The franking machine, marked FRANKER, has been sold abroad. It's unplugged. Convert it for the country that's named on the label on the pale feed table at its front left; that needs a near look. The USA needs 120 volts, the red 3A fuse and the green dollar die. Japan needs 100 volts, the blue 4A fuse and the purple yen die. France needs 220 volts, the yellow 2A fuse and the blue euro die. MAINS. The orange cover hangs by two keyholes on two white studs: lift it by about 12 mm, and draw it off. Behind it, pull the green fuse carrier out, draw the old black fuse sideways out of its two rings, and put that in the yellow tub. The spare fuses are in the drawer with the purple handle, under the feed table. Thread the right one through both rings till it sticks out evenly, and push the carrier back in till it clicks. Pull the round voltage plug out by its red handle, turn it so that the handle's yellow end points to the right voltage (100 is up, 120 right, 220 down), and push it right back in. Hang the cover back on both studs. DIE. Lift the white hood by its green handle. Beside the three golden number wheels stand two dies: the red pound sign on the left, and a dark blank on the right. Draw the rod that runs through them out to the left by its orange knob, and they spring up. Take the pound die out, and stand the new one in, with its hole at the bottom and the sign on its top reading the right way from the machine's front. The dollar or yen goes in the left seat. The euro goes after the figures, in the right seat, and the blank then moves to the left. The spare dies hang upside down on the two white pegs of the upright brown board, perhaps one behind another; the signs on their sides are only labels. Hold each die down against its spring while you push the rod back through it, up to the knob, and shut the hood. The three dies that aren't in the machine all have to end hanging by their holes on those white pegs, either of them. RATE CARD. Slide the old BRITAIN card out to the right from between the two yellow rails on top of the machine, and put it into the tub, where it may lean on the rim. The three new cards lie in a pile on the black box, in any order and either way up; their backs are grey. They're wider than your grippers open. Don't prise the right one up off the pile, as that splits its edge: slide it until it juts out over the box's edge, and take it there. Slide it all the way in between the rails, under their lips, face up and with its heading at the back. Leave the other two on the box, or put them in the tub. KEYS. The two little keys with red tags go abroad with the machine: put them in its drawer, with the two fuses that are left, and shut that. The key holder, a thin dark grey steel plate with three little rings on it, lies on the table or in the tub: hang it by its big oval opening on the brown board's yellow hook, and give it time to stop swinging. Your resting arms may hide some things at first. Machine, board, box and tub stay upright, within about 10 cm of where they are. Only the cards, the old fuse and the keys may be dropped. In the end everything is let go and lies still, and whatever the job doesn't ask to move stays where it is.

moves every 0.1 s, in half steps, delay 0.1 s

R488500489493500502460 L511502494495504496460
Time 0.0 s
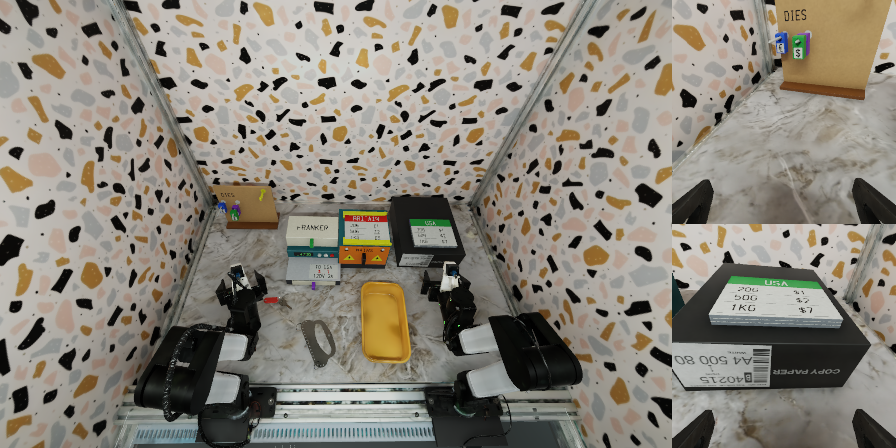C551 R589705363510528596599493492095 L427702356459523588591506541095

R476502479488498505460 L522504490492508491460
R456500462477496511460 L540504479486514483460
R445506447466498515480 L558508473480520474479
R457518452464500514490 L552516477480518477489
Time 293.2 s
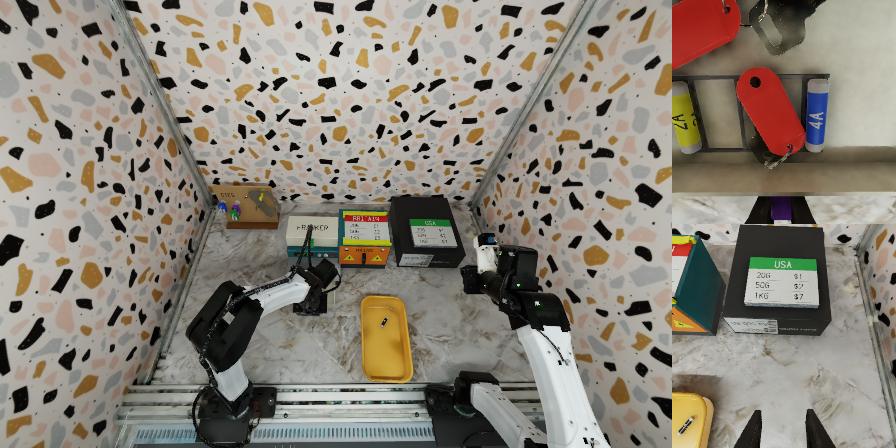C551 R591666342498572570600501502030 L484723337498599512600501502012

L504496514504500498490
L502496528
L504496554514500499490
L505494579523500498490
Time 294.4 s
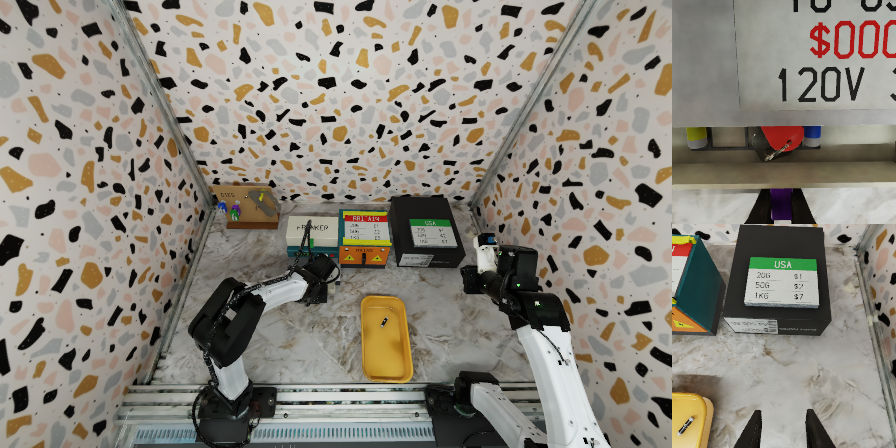C551 R591666342498572570600501502030 L484724351499594533600500502012

L509492584541500499490
L507492565533500499490
L505494549525500498490
L506494542520500499490
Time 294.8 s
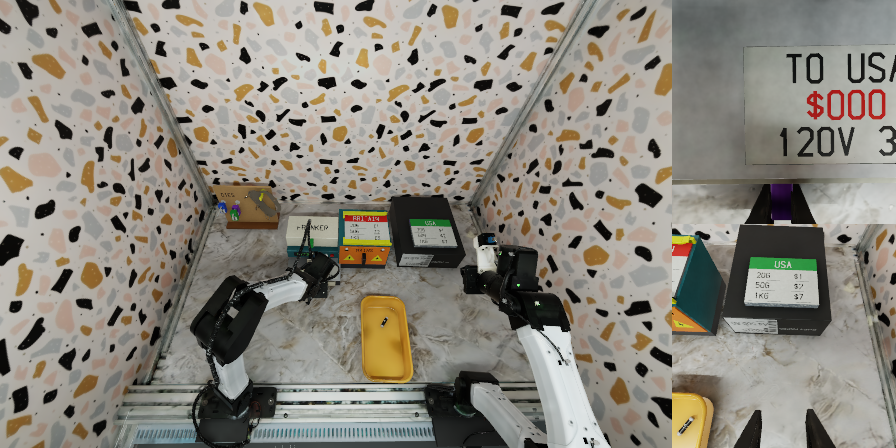C551 R591666342498572570600501502030 L484724358499590544600500502012

L505494536517500499490
L505494531514500499490
L505494525511500499490
L504496517506500500490
L504496517506500500519
L503496518506500500519
L503496518507498498515
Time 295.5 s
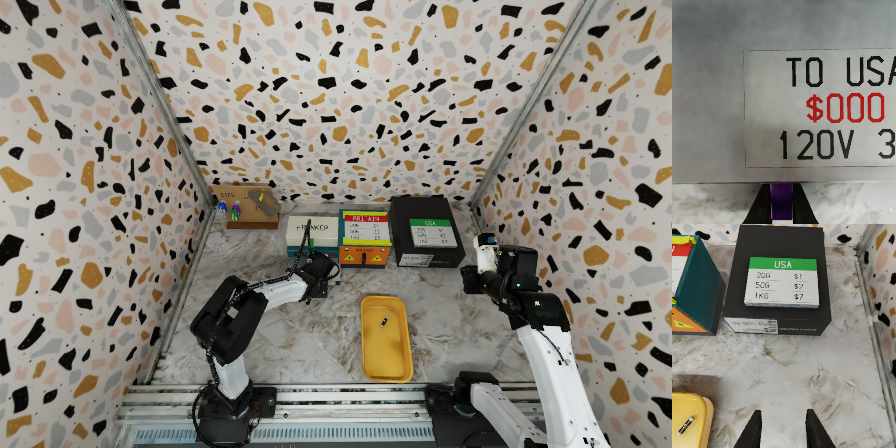C551 R591666342498572570600501502030 L484724358499590544600500502021

L503496518507498498500
L503496518507498498500
L501496517506498500500
L499488510
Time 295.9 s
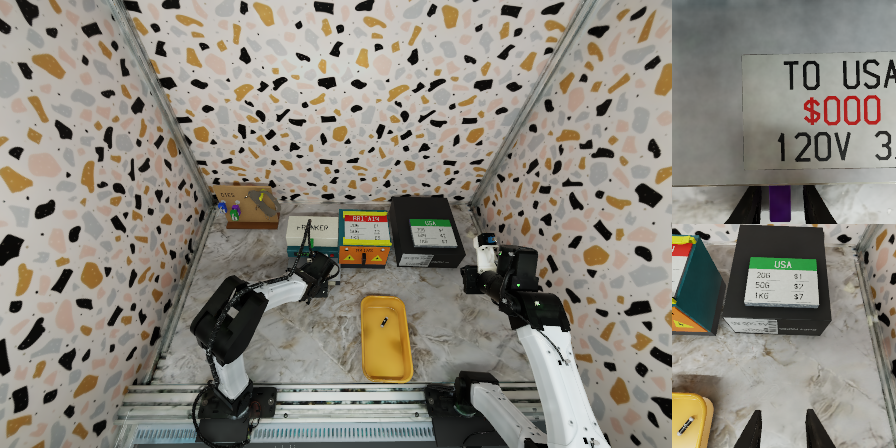C551 R591666342498572570600501502030 L485723358500589545600499502029

L499480502
L501458487500498500500
L500436473497498500500
L500412460496498499500
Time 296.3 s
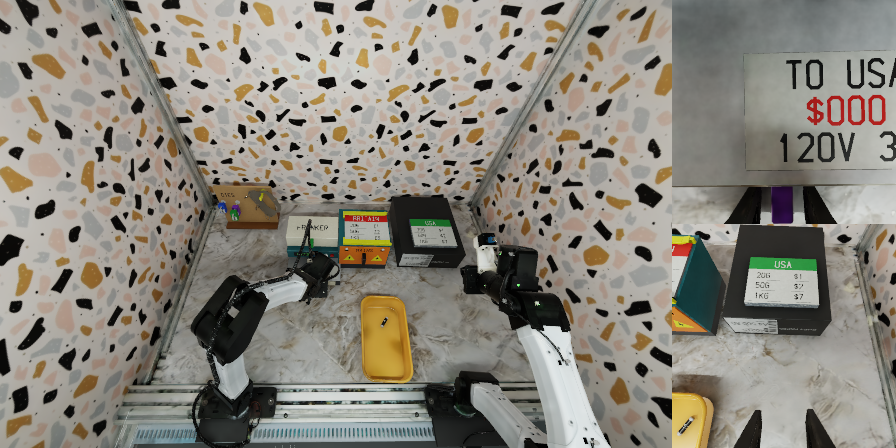C551 R591666342498572570600501502030 L484723358499590544600501502029

L503398454495498496500
L499424465
L494458473494496500500
L492484479494498500500
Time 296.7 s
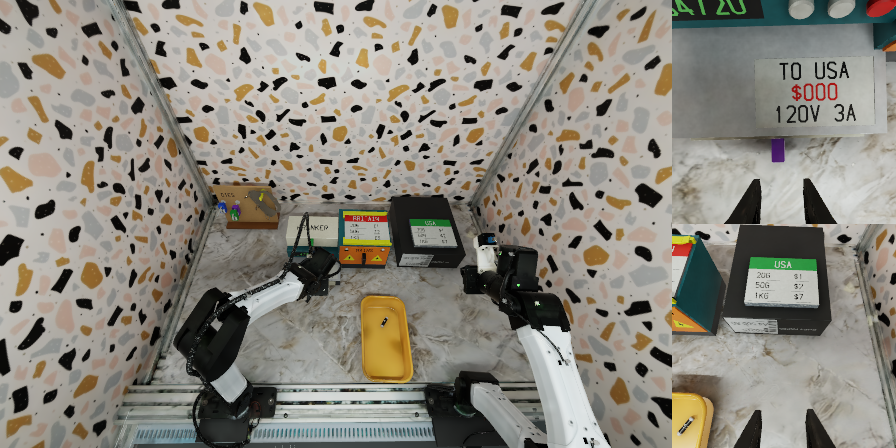C551 R591666342498572570600501502030 L485711354500590544600499501029

L496490483
L499488489
L501488490
L501486493
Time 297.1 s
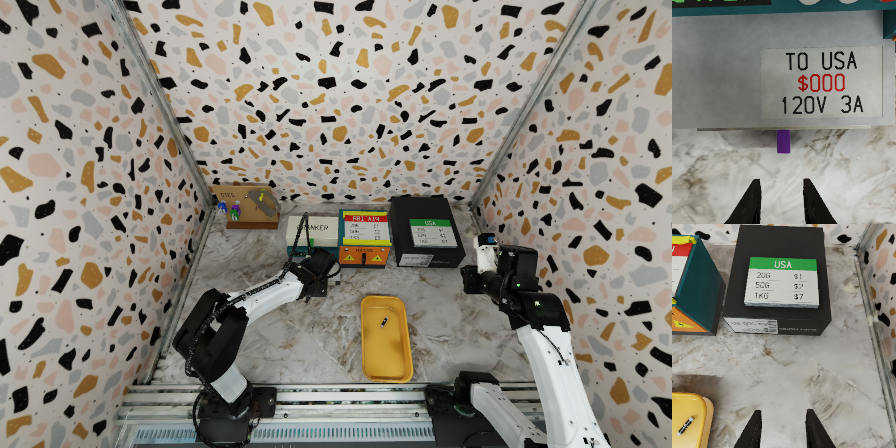C551 R591666342498572570600501502030 L484711352498591542600501502029

L504488495
L503492497
hold
hold
